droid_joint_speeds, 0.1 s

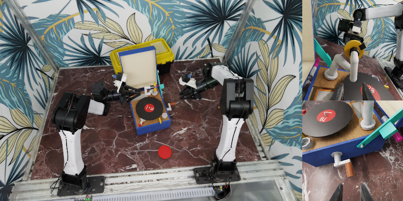R joints -5 121 92 -71 -54 -94, 381 -200 110, -4 81 -58, 99 -5 -14, 28. L joints -16 124 59 74 73 -31, 388 30 159, 1 -100 5, -91 1 41, 30. Camera -139 -7 882, 55 -3 -84, -8 -100 -1

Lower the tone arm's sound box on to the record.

[0.00, 0.05, 0.06, -0.06, 0.05, -0.03, 0.71, 0.00, 0.06, 0.03, 0.13, 0.04, -0.16, 0.68]
